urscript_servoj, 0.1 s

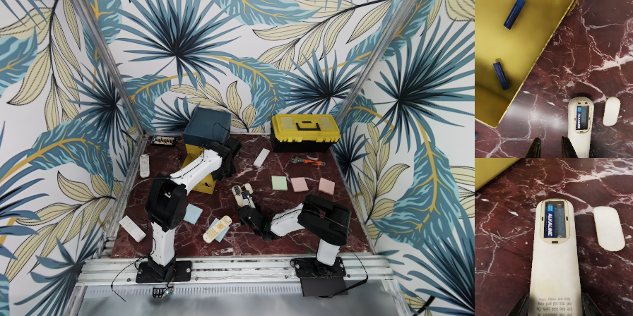R joints 61 106 35 26 34 27, 262 -15 15, 75 25 -61, 33 -95 2, 43. L joints -34 112 96 -62 -7 -54, 360 84 128, 22 -1 -97, 33 -94 9, 18. Camera -113 76 901, 60 -6 -80, -3 -100 5
servoj([1.0720, 1.8493, 0.6124, 0.4607, 0.5848, 0.4745]) # right
rq_move(137) # right
servoj([-0.6013, 1.9475, 1.6815, -1.0835, -0.1256, -0.9449]) # left
rq_move(207) # left

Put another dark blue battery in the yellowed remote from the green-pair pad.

rq_move(255) # right
servoj([-0.4574, 1.7858, 1.4788, -0.8515, -0.1800, -0.7579]) # left
rq_move(206) # left
